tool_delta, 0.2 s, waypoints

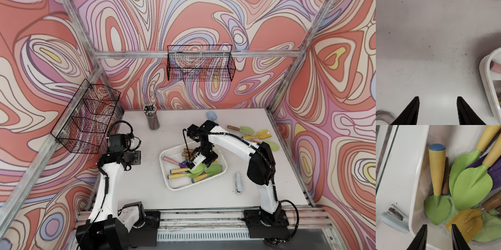R 87 763 356, 5 98 -20, -59 19 79, 33. L -281 729 376, -2 88 48, 100 0 5, 50. Camera 892, -1 78 63, 100 1 0

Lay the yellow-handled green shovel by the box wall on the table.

R508506532503503497499 L500500500500500500499
